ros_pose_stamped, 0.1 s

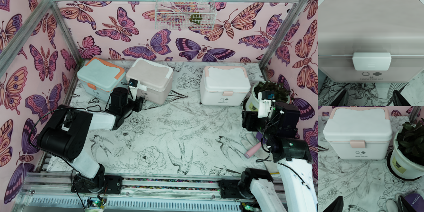R 242 -312 211, 82 0 -57, 1 -100 0, 70. L 397 162 105, 83 -34 -44, -38 -92 -1, 55. Camera -161 37 842, 56 3 -83, 4 -100 -1
right_pose: {position: {x: 0.2422, y: -0.3122, z: 0.2112}, orientation: {x: -0.885, y: -0.003, z: -0.466, w: 0.001}}
right_gripper: {position: 0.0697}
left_pose: {position: {x: 0.3966, y: 0.1623, z: 0.1051}, orientation: {x: 0.833, y: -0.166, z: 0.518, w: 0.100}}
left_gripper: {position: 0.0546}

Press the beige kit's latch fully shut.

right_pose: {position: {x: 0.2421, y: -0.3123, z: 0.2110}, orientation: {x: -0.885, y: -0.002, z: -0.465, w: 0.001}}
left_pose: {position: {x: 0.3994, y: 0.1604, z: 0.1211}, orientation: {x: 0.819, y: -0.161, z: 0.541, w: 0.109}}
left_gripper: {position: 0.0558}
